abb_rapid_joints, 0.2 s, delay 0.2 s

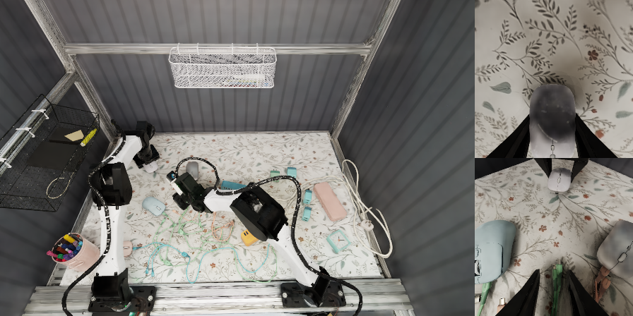R joints 52 135 92 4 2 0, 379 174 27, 49 58 -65, 77 -64 1, 41. L joints 1 146 129 -58 -12 -36, 553 348 24, 25 21 -95, 62 -78 -1, 57. Camera -124 -63 885, 63 -1 -78, -2 -100 0
T_ROB_R: MoveAbsJ [51.8,135.5,91.8,4.0,2.3,0.1], vmax, fine, tool0;
T_ROB_R: g_MoveTo 40.7;
T_ROB_L: MoveAbsJ [1.2,146.5,129.1,-57.5,-11.6,-36.3], vmax, fine, tool0;
T_ROB_L: g_MoveTo 57.1;

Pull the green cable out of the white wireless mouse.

T_ROB_R: MoveAbsJ [51.7,134.1,92.0,3.0,2.0,0.5], vmax, fine, tool0;
T_ROB_R: g_MoveTo 42.3;
T_ROB_L: MoveAbsJ [1.5,147.0,127.0,-52.2,-12.6,-35.1], vmax, fine, tool0;
T_ROB_L: g_MoveTo 73.8;
